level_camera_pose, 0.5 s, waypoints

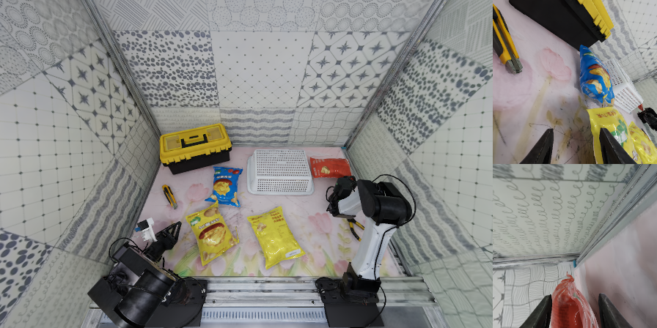R 528 746 490, 71 21 68, -12 98 -18, 46. L -292 725 256, 37 22 90, 68 -73 -10, 48. Camera 799, 0 78 63, 100 0 0
R632686373571521568488598482046 L427681314537522590568427490048

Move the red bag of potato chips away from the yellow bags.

R635687377569520569487598484045 L427681314537522590568427490049
